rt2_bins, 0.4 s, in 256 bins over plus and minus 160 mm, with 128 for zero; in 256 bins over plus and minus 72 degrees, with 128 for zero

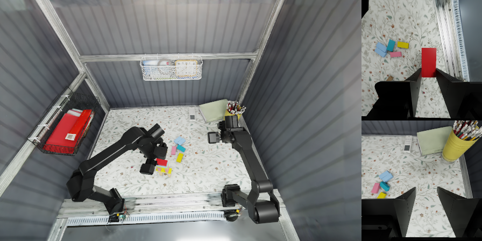R 297 -294 207, 57 2 -82, 3 -100 0, 45. L 166 68 204, -5 -23 -97, -97 22 0, 26. Camera -129 -53 892, 63 -1 -78, -4 -100 -2

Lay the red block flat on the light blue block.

0 128 128 128 128 128 128 123 128 128 124 128 128 128 196
